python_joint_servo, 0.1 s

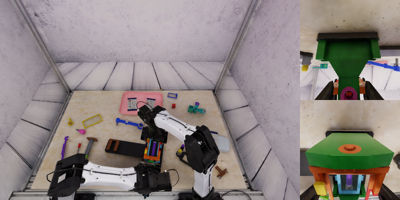R joints 40 106 85 -70 -1 48, 269 -90 100, 0 -1 -100, -17 -99 1, 82. L joints -85 108 73 -43 -43 109, 146 -68 90, 70 -11 -71, 17 99 2, 46. Camera -133 -67 892, 66 0 -75, 0 -100 0
right.servo_j([0.692, 1.853, 1.480, -1.221, -0.011, 0.845])
right.gripper.move(0.082)
left.servo_j([-1.483, 1.882, 1.279, -0.756, -0.756, 1.903])
left.gripper.move(0.046)

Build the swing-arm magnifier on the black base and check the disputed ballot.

right.gripper.move(0.079)
left.servo_j([-1.524, 1.831, 1.331, -0.884, -0.767, 1.837])
